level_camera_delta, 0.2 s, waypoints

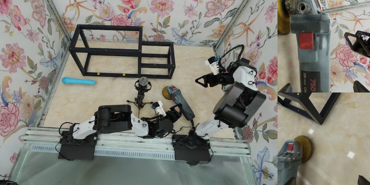R 363 695 464, -54 71 45, 82 31 48, 78. L 220 768 315, 63 14 76, 21 -98 1, 79. Camera 848, 1 88 48, 100 -1 0

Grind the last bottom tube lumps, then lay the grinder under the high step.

R500500500500500500501 L498510502499500502499
